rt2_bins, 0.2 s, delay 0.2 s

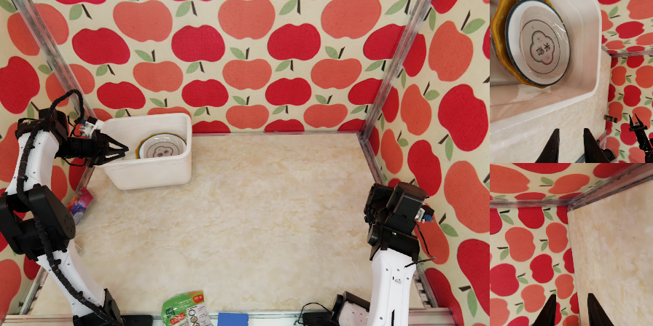R 288 -413 220, 86 -22 -46, -45 11 -89, 32. L 437 320 239, 43 -69 -59, 9 -61 78, 25. Camera -140 -54 858, 64 0 -76, -1 -100 -1

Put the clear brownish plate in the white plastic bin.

0 128 128 128 128 128 128 166 124 128 128 127 129 128 185
